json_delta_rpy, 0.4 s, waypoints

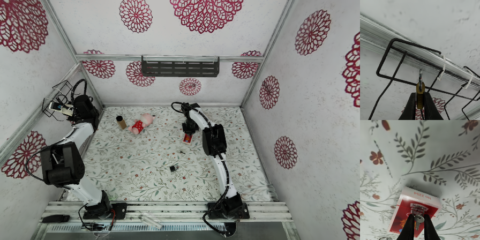R 450 -132 38, 0 0 -100, 10 -99 0, 13. L 403 542 326, 22 98 -2, 84 -17 51, 11. Camera -135 -57 878, 65 -1 -76, 0 -100 1

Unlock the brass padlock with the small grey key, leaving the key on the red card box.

{"right": {"position": {"x": 0.1, "y": -1.1, "z": -1.0}, "rotation": {"roll": 0.0, "pitch": 0.5, "yaw": 0.0}, "grip": 0.30}, "left": {"position": {"x": -2.0, "y": -4.9, "z": -9.8}, "rotation": {"roll": -0.5, "pitch": 1.9, "yaw": -0.1}, "grip": 0.00}}
